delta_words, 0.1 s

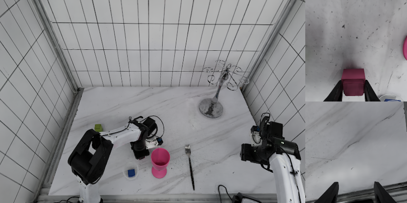R 424 745 328, 7 95 32, 98 -1 -21, 56. L -57 872 389, -1 100 0, 37 0 -93, 31. Camera 897, 1 76 65, 100 -1 0

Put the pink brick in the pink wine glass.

R tipaway 0 open 1 L up 9 away 1 tipaway 0 close 31
